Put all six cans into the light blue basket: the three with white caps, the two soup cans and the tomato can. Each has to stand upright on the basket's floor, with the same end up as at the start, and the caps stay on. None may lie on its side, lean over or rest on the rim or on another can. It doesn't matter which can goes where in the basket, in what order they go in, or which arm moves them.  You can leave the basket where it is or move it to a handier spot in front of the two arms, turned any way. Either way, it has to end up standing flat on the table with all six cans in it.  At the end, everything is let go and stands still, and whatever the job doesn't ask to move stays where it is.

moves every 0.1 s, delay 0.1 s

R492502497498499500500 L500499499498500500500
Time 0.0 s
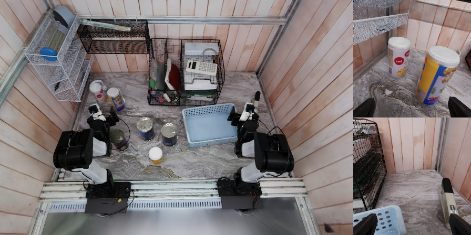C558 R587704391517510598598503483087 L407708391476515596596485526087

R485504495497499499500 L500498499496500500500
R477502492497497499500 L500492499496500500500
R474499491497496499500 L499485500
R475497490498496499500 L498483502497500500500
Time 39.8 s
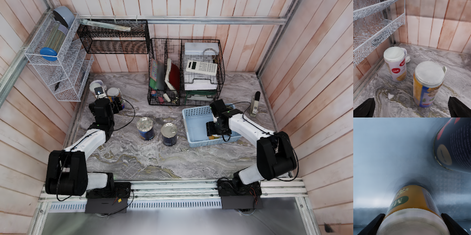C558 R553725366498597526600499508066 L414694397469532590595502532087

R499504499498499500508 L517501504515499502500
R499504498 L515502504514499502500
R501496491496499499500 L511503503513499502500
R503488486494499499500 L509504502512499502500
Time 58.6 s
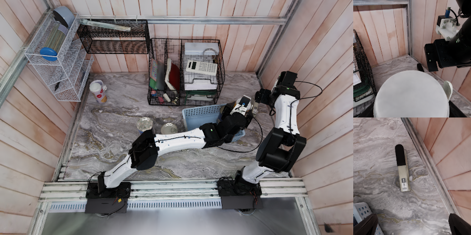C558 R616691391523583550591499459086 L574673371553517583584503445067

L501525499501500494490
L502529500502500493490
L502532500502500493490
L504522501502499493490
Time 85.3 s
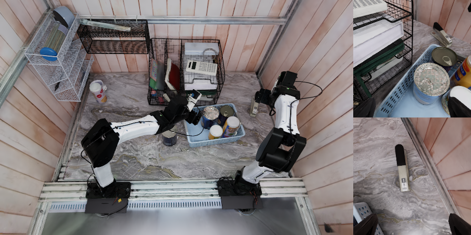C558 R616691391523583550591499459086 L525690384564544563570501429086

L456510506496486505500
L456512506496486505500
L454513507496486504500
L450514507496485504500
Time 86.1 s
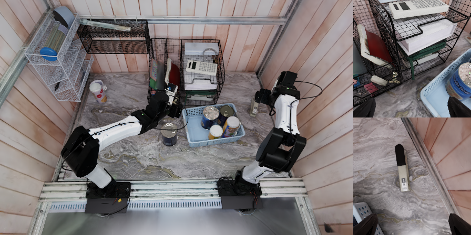C558 R616691391523583550591499459086 L499686391544544579587500451086

L449517508495485504500
L454517507495486504500
L454516507496486503500
L452516507496485503500
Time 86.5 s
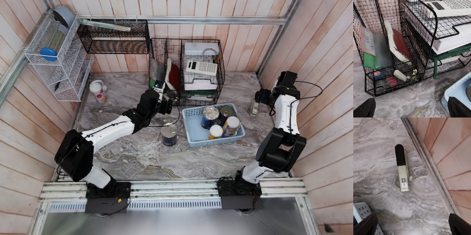C558 R616691391523583550591499459086 L485686396532544584593500464086

L457517505495487503500
L456514507496486503500
L455515506495486503500
L460516504495488503500
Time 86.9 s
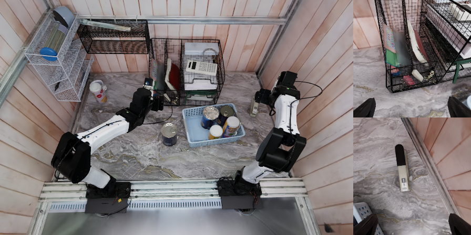C558 R616691391523583550591499459086 L473686399521544588597500477086

L458517504495488503500
L457517504495487503500
L463517503495489503500
L460515504495488503500
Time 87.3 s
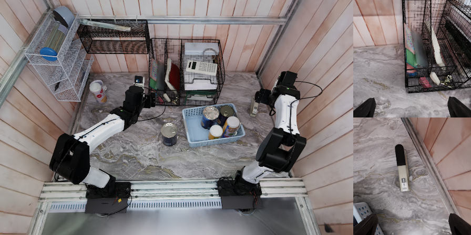C558 R616691391523583550591499459086 L461687403510544589599499489086

L458516504495487503500
L463516502495489503500
L461516503495488502500
L459516504495487502500
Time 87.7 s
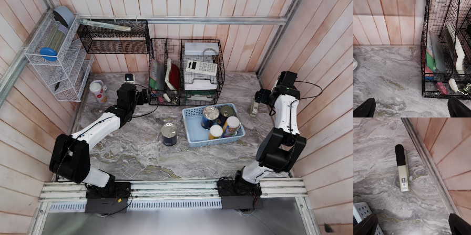C558 R616691391523583550591499459086 L450687406499544590600499501086

L464516503494489502500
L462516505494487502500
L461516507494487502500
L466515507495489502500
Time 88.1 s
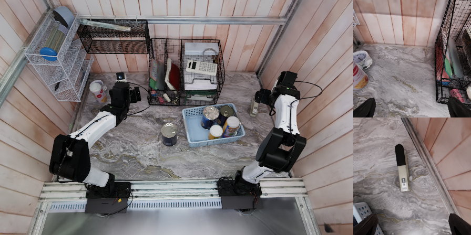C558 R616691391523583550591499459086 L440687408491544589599499511086

L462514508495487502500
L461513509495487502500
L465512509495488501500
L461512509495487501500
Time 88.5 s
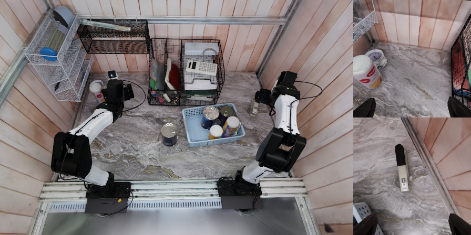C558 R616691391523583550591499459086 L427688411478544587597499524086

L459513509495486501500
L462514508495487501500
L460516508495487501500
L459517508494486501500
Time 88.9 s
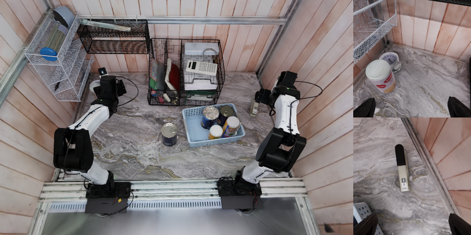C558 R616691391523583550591499459086 L415687415468544584593499536086

L462516509495487501500
L461519509495486501500
L463522507495487501500
L471521505496490501500
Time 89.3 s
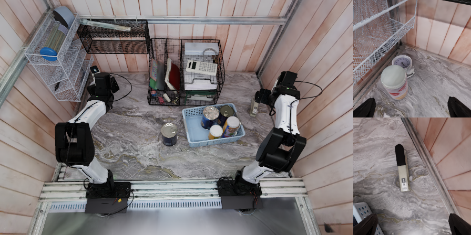C558 R616691391523583550591499459086 L404689418458545579588499547086

L475522505497490500500
L480520505498491500500
L481520506498492500500
L485521503498493501500
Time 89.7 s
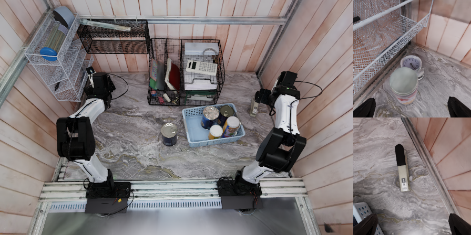C558 R616691391523583550591499459086 L397693420452545575584500554086

L489520501497495501500
L493520500497496500500
L494522499496496500500
L494526498495496500500
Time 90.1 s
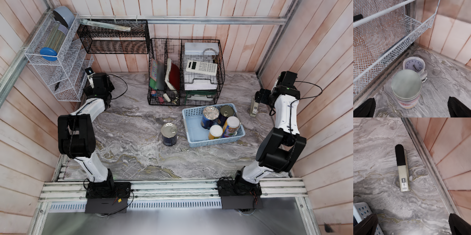C558 R616691391523583550591499459086 L395695421449544574582499557086

L494528497494496500500
L494527496494497500500
L495525496494497500500
L495523495494497501500
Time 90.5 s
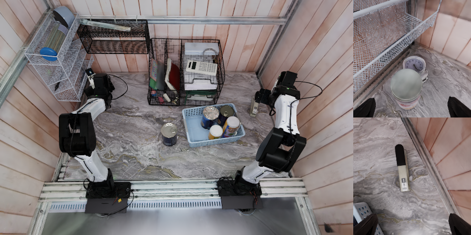C558 R616691391523583550591499459086 L395696422449544573581498558086

L495523495494497501500
L495523494494498501500
L496523494494498500500
L496524494493498500500
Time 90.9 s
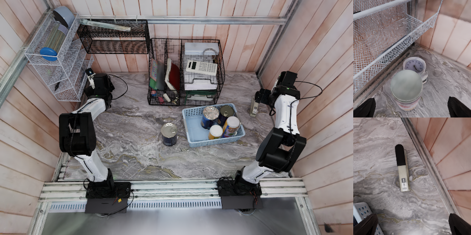C558 R616691391523583550591499459086 L395697422448544573581498559086

L496522494494498500500
L497515495495499500500
L498508496497499500500
L499502498
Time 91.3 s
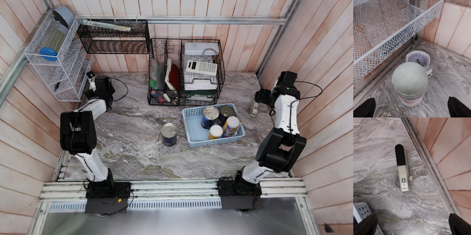C558 R616691391523583550591499459086 L394702421447547570580501560086

hold
hold
hold
hold
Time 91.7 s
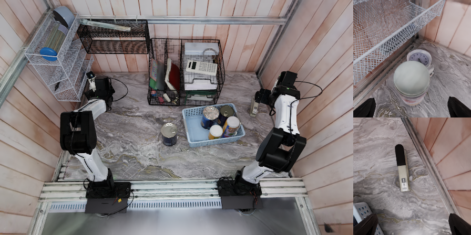C558 R616691391523583550591499459086 L393702420447548570580502560086

hold
hold
L496502508501501500500
L492506515502501500500
L488513521
